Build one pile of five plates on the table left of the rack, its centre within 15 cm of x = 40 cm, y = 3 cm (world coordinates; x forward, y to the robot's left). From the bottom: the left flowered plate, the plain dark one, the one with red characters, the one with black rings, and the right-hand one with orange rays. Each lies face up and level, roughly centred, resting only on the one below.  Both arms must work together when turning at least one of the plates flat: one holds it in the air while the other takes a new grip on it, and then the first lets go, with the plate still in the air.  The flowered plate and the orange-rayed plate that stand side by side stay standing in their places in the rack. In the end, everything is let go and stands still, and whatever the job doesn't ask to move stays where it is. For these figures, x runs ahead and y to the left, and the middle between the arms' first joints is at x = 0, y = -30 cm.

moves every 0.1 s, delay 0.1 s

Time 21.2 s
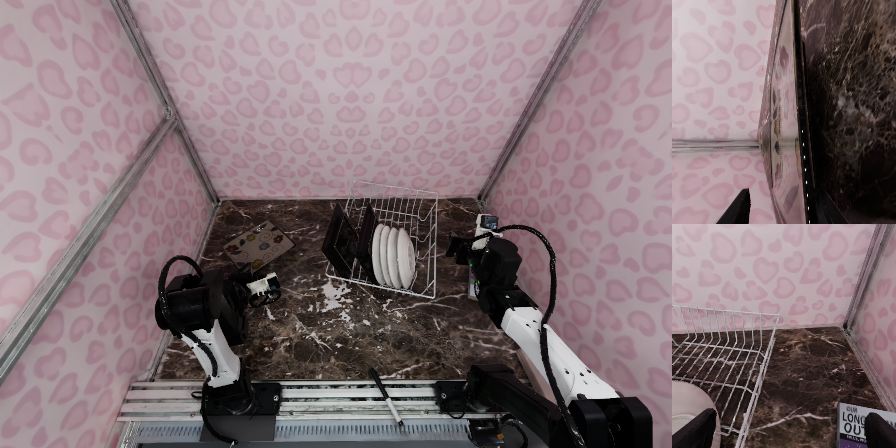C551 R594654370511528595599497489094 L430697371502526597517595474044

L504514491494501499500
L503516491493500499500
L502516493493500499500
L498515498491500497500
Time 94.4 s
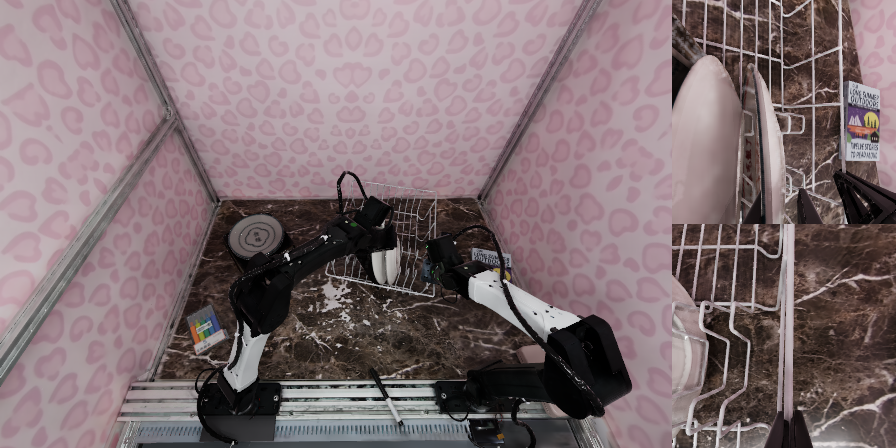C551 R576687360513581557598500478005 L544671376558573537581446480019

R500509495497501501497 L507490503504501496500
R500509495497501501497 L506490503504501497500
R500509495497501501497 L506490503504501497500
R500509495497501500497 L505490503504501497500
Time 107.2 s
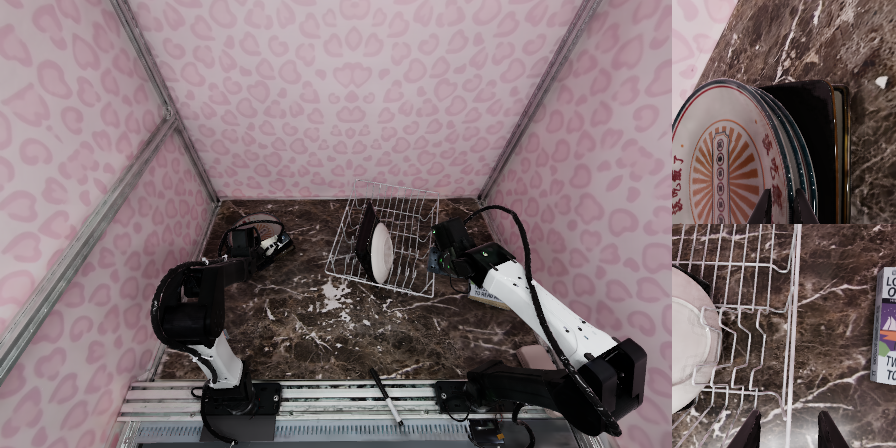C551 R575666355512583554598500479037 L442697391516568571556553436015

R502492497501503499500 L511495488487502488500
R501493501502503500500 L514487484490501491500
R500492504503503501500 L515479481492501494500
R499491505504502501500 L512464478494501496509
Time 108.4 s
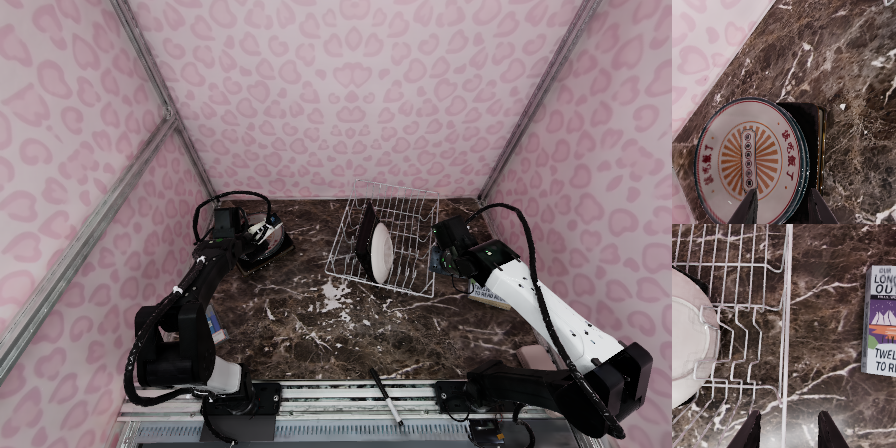C551 R575664354514583554597499477037 L444673382523571566562541433033

L503498487495503500500
L504497489496503500500
L504496490496503500500
L503496491497503500500
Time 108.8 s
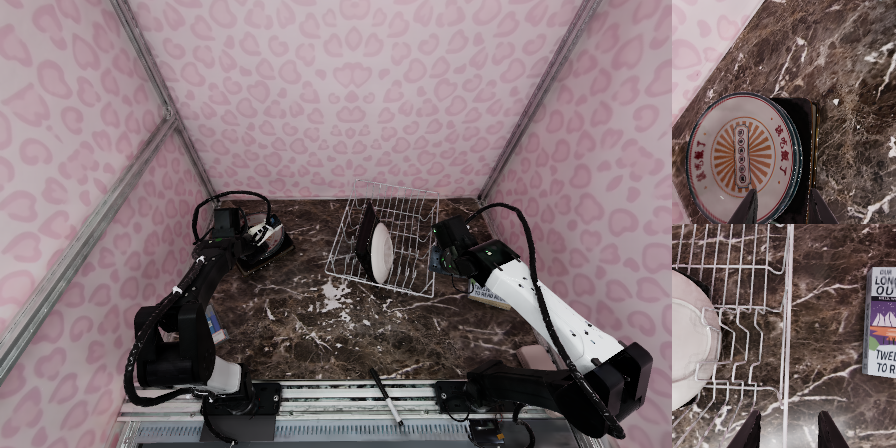C551 R575664354514583554597499477037 L445673380524573564562540432033

L503498492497502500500
L502501493
L501503496
L501502499
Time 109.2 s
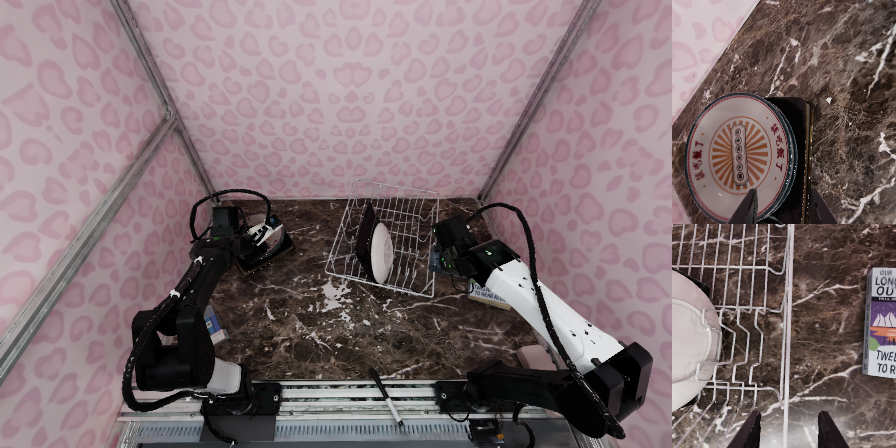C551 R575664354514583554597499477037 L445673378525574562561538430033

hold
hold
hold
hold
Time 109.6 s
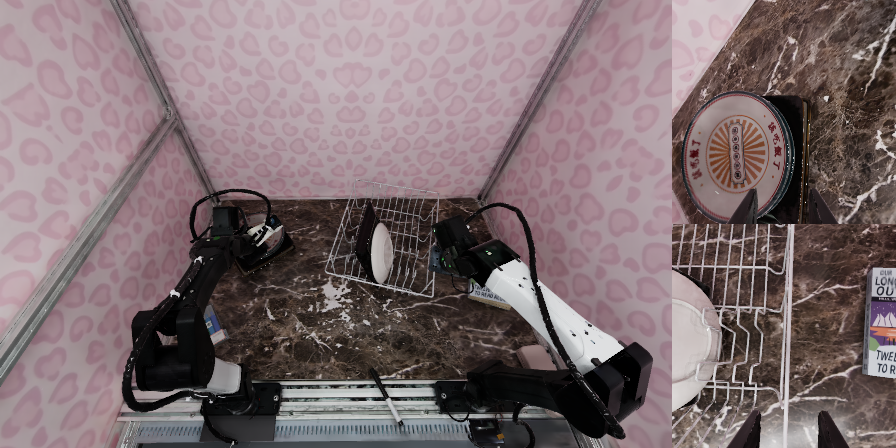C551 R575664354514583554597499477037 L445673378525574562561538430033

hold
hold
hold
hold
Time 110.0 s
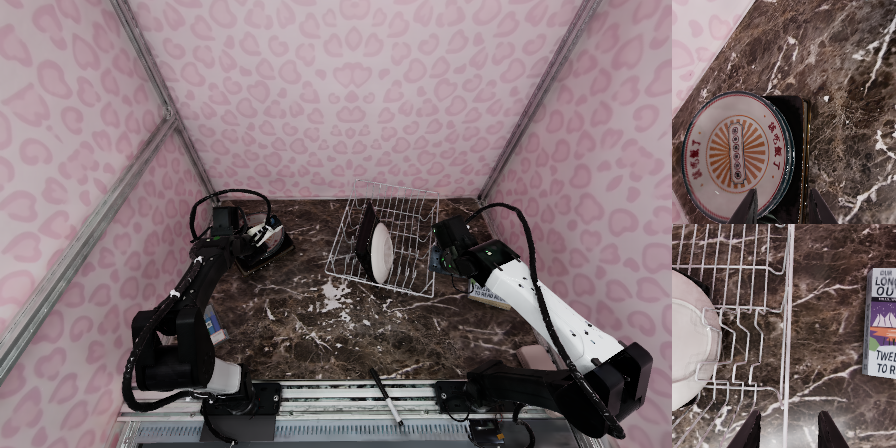C551 R575664354514583554597499477037 L445672378525574562561538430033

hold
hold
hold
hold
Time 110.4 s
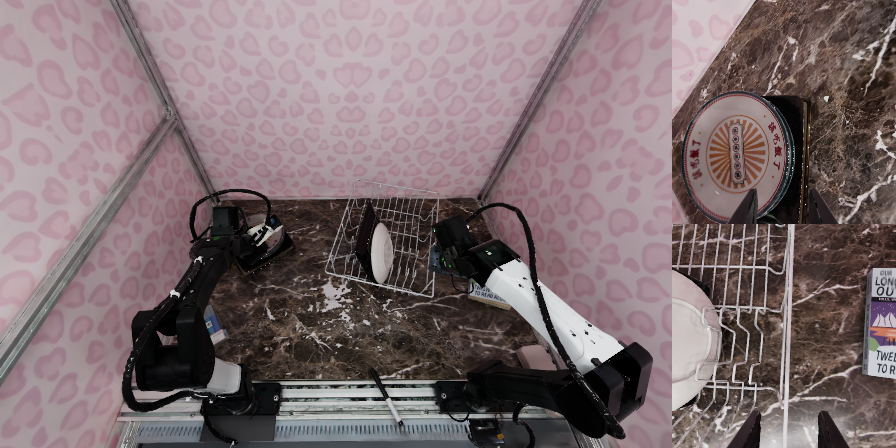C551 R575664354514583554597499477037 L445672378525574562561538430033

hold
hold
hold
hold
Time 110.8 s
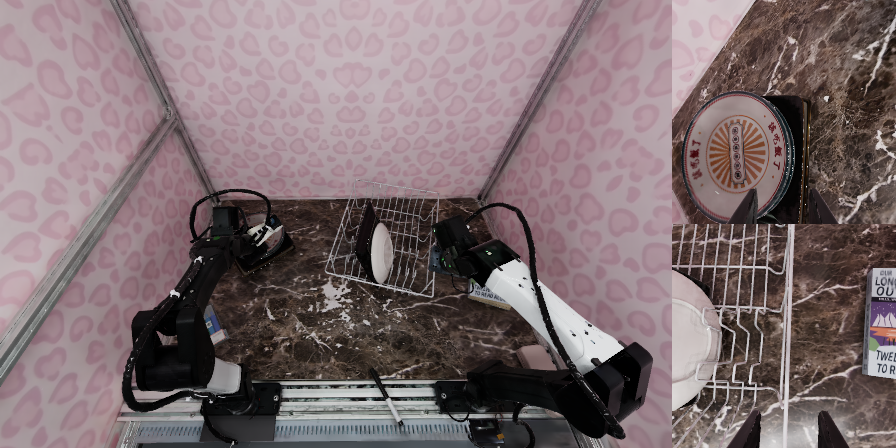C551 R575664354514583554597499477037 L445672378525574562561538430033

done
